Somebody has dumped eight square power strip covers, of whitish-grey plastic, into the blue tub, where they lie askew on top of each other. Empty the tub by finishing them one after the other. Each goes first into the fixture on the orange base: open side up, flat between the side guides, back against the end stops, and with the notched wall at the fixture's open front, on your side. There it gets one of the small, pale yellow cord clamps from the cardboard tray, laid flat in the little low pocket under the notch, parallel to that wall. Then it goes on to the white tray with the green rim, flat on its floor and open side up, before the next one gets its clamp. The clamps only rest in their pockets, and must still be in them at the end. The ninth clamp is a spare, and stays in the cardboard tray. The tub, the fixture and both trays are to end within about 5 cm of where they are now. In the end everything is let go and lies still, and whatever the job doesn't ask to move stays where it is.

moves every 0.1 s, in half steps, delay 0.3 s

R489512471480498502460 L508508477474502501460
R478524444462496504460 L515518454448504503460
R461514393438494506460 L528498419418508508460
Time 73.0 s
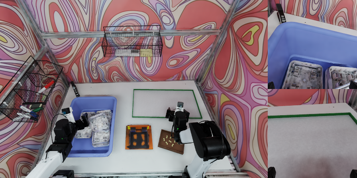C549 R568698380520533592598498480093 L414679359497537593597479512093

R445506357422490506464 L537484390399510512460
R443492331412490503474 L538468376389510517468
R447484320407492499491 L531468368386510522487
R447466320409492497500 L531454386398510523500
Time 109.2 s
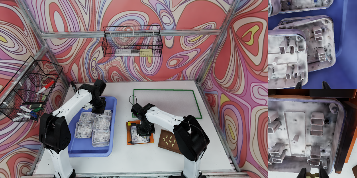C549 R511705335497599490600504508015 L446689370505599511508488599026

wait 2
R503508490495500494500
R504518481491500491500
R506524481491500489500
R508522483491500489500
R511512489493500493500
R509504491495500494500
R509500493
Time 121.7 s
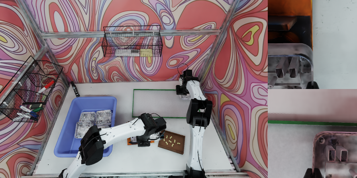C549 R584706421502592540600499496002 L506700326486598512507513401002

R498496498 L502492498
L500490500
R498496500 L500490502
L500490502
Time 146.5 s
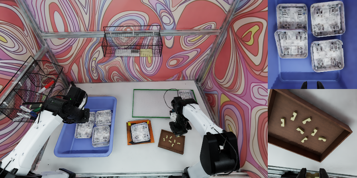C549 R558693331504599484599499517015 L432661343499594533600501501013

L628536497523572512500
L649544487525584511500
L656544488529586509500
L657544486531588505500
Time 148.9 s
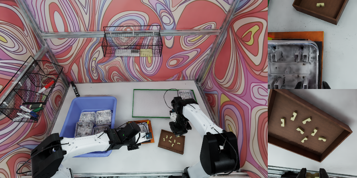C549 R558693331504599484599499517015 L507697328551580532515528405026

hold
hold
hold
hold
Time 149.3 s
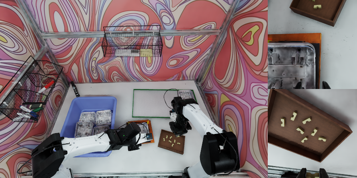C549 R558693331504599484599499517015 L507698327552580531514528405026

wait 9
L498520502502500500500
L498540504506500499500
L507546511
L522536522506500497500
L531516527506500495500
L531506525506500495500
L528488521507500493486
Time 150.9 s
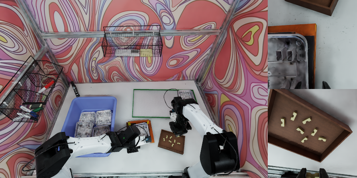C549 R558693331504599484599499517015 L505706326549582530513527405026

L526476519507500491486
L524474516507500491492
L522476514505502491500
L522476514505502491500
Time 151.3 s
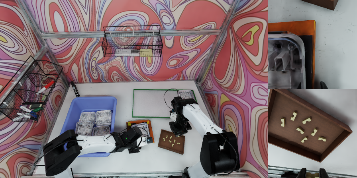C549 R558693331504599484599499517015 L507711328547583530513528405013

L522476514505502491500
L519478512505500491488
L511488507504500496488
L505494506
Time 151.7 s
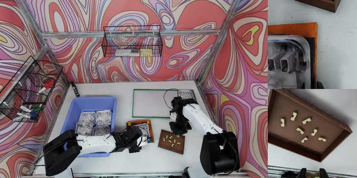C549 R558693331504599484599499517015 L508710329548582531513529405013

L503492506
L505492506
L503494506
L502494504
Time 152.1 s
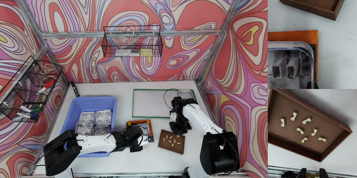C549 R558693331504599484599499517015 L509709329550581531512528405002

L500496502
L485490491498496504499
L472482481497494508499
L441466472487486531499
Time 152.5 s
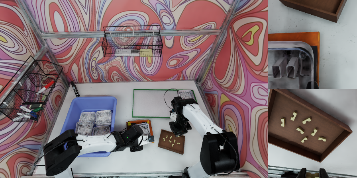C549 R558693331504599484599499517015 L510708329550581531513529405002

L412446469479478554499
L413428475472474565499
L409430477465474574499
L433458477463482566499
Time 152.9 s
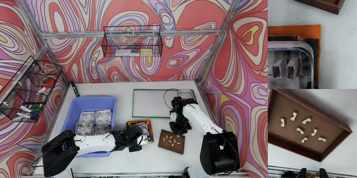C549 R558693331504599484599499517015 L506704329541586531515528405002

L453494475462488562499
L476538458466502544499
L499554452474514525499
L495554448480514516499
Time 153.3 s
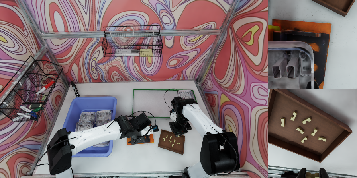C549 R558693331504599484599499517015 L507689332521594526518522404002

L499544450483514512499
L496536456487512511499
L490532463487508511499
L485530469489506511499
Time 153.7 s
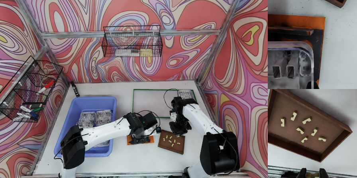C549 R558693331504599484599499517015 L508695329513597518513517402002

L483528472489506511499
L483526472489504511499
L481526472489504511499
L481524472491504511499
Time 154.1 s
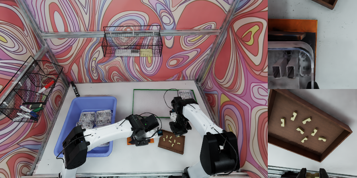C549 R558693331504599484599499517015 L509696328514598517510516402002

L481524472491504511499
L481522472491504511499
L481520476491502509499
L484514484493502509499
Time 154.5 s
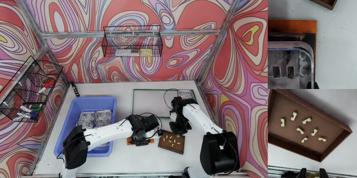C549 R558693331504599484599499517015 L509697327513598516510515402002

L487508491495500507499
L492504497
hold
hold
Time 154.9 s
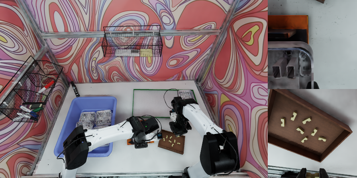C549 R558693331504599484599499517015 L507699324510599513508512401002

hold
hold
L502498504
L502498502
L502498502
L502498502
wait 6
L500512502500500502499
L500524502498500504499
L498532500497500506499
L498534500497500506499
L500522500
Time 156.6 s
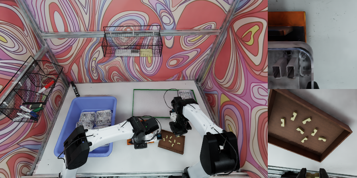C549 R558693331504599484599499517015 L506701324508599512507511401002

L502514500
L502508500
L500506500
L498506500
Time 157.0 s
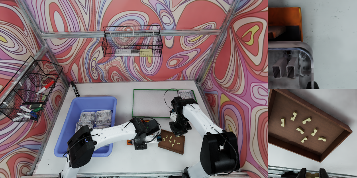C549 R558693331504599484599499517015 L506705324505599510507510401002

L498506498
L498506498
L498506498
L496506498
L496504498
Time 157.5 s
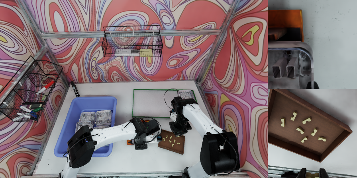C549 R558693331504599484599499517015 L507705324506599510507510401002

hold
hold
hold
L516496502501502494499
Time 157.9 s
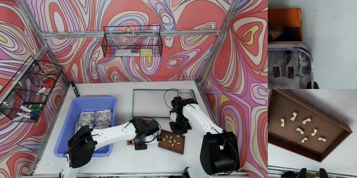C549 R558693331504599484599499517015 L506706324505599510507510401002

L531494507503506488499
L533496507501506486499
L531498509498504484499
L531504511496504480499
L533508511494506477499
L531514511491506475499
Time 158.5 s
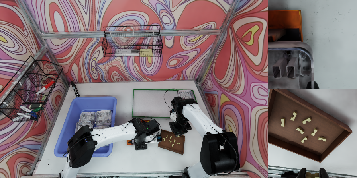C549 R558693331504599484599499517015 L507706324506599510507510401002

L527512513491506475499
L516502522494502477499
L505494532496498478499
L501494532498498482499
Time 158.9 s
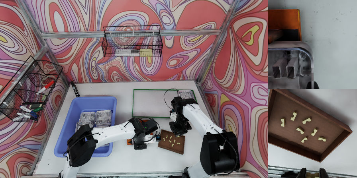C549 R558693331504599484599499517015 L506709324510599505507505400002

L497490526501498488500
L498484518503498492499
L499482508501498494499
L499480506
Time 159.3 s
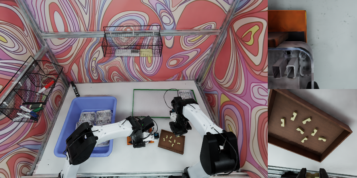C549 R558693331504599484599499517015 L506711328516599502508501400002

L499478506
L499478506
L499480506
L499480506
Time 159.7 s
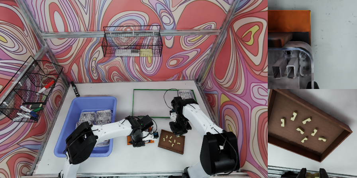C549 R558693331504599484599499517015 L506712328517599502508501400002

L499482506
L498486504
L498494502
hold
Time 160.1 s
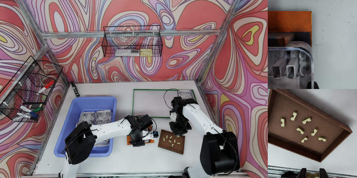C549 R558693331504599484599499517015 L506710329519598502509501400002

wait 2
L501510508504502504499
L502516516506502503499
L500522520506502503499
L498528524507502505499
L498530524507502505499
L499534526507500507499
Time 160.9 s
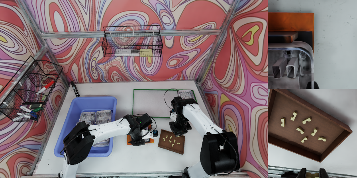C549 R558693331504599484599499517015 L506709329519598503509502400002

L499534526505500506514
L498534524505500506508
L498532516501500506505
L500528504499502506500
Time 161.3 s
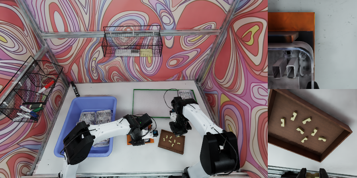C549 R558693331504599484599499517015 L506709329519598503508502400004

L500526496496504504529
L501524488492504505529
L501522488494504505516
L503520490494504505500
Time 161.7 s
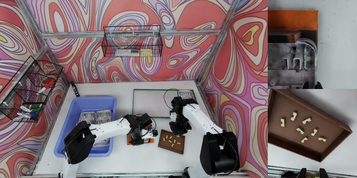C549 R558693331504599484599499517015 L505710330518598504509503400022

L505496489498504498500
L509470489501502494500
L499434488505494489475
L489402487507486487475
L449386497505460489486
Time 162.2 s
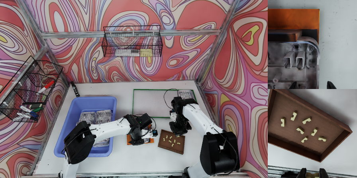C549 R558693331504599484599499517015 L505709330518598504509503400038

L414390505500440496500
L379416512494422501500
L358438523494410503500
L345458520492408505500
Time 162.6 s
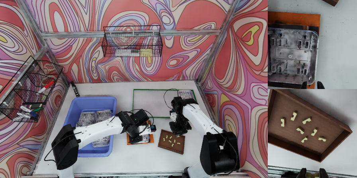C549 R558693331504599484599499517015 L501690329526596512522506403013

L347464516492408503500
L351464515494410503500
L351464515494410503500
L353464517496412502500
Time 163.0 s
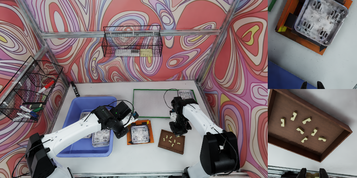C549 R558693331504599484599499517015 L480679334522595520558504419013

L353464517496412502500
L359464516496416500500
L365462520498420500500
L398460525502438500500
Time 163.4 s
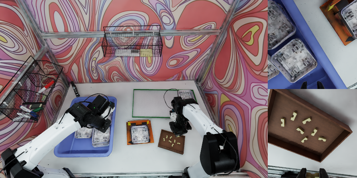C549 R558693331504599484599499517015 L453669338511595530591502460013

L427462530506454499500
L464476520506476499500
L483490514502488500500
L497496508
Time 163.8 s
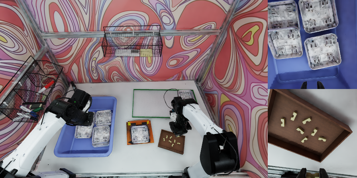C549 R558693331504599484599499517015 L434663341500595532600501496013

L499498510
L501496510
L501496512
L501498510
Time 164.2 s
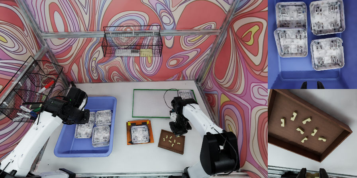C549 R558693331504599484599499517015 L432662341499595532600501500013

L501502508
L501506506
L501504506
hold
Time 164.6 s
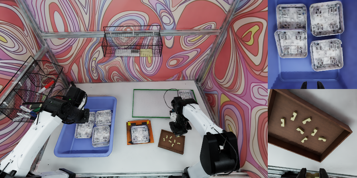C549 R558693331504599484599499517015 L432661342499594533600501501013

hold
hold
hold
R471504507504510502500 L508512521514496495511
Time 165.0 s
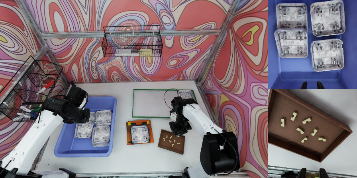C549 R558693331504599484599499517015 L432661343498595532600501501013

R439510516509520505500 L514526541525494489511
R390518521511524509500 L516568543529490485507
R354526523511526513500 L514596537530488483500
R333530521509524513500 L510616523526488483500
R330530523511524513500 L508620517523488486500
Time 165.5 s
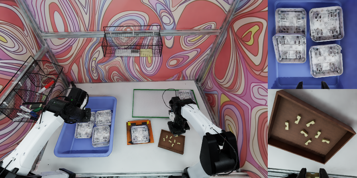C549 R552694332502599488599499513015 L433666346500592538600499503023

R334526525511520513500 L502602502513492491500
R341526520511516511500 L497586488504494496500
R385534512502508504500 L497544492
R426542502496502498500 L500518498506498497500
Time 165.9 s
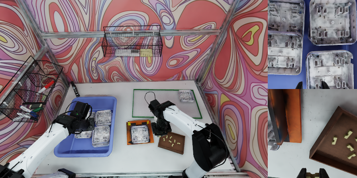C549 R526699334498600491599503510015 L432689344501591541599495509024

R466532501494502497500 L502500502506500497500
R484518502 L500500500
R488502505 L500504496
R488498505 L499504494
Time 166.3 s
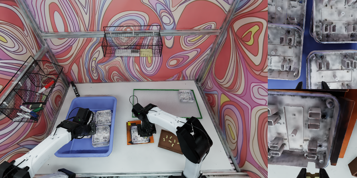C549 R512704334498600491599503510015 L432694343501591541599494510024

R490500503 L497504494
R492502501 L497504494
R492502501 L500504496
R494502501 L500504498
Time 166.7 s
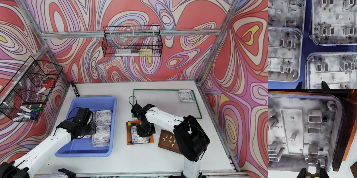C549 R512705334499599490600502509015 L432694344502590543599493510024

R494502501
R496502498
hold
hold
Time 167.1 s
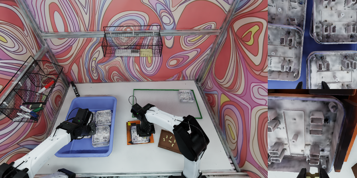C549 R511706334498599490600502508015 L432695343502591542599493511024

hold
hold
R503510492496502496500
R507520485491502493500
